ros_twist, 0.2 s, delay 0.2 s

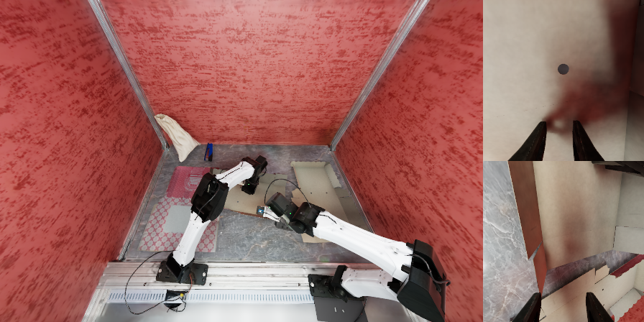R 237 -92 115, 48 2 -88, 87 -13 47, 42. L 391 47 16, 6 -1 -100, 95 -31 6, 25. Camera -43 67 800, 63 4 -77, 8 -100 1

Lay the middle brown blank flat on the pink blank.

right_twist: {linear: {x: 0.013, y: -0.008, z: 0.005}, angular: {x: 0.23, y: 0.10, z: -0.17}}
right_gripper: {position: 0.040}
left_twist: {linear: {x: -0.029, y: 0.041, z: 0.114}, angular: {x: 0.05, y: -0.09, z: 0.08}}
left_gripper: {position: 0.034}
